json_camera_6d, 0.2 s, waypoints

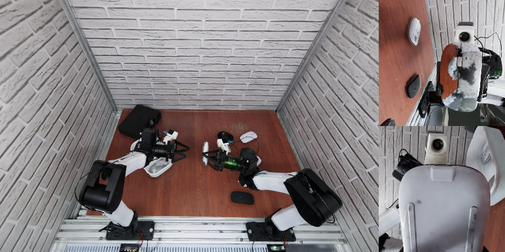R 73 144 784, -96 -18 20, 7 56 83, 56. L -20 127 808, 99 10 14, 17 -54 -82, 83. Camera 881, 1 -63 -77
{"right": {"position": [0.073, 0.144, 0.784], "rotation": [0.264, -0.809, 0.525, 0.069, 0.559, 0.826], "gripper": 0.056}, "left": {"position": [-0.020, 0.127, 0.808], "rotation": [0.005, -0.835, 0.550, 0.168, -0.542, -0.824], "gripper": 0.083}}

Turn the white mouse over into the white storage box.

{"right": {"position": [0.071, 0.135, 0.767], "rotation": [0.263, -0.832, 0.488, 0.017, 0.510, 0.860], "gripper": 0.049}, "left": {"position": [-0.011, 0.107, 0.783], "rotation": [-0.025, -0.868, 0.496, 0.051, -0.497, -0.866], "gripper": 0.082}}
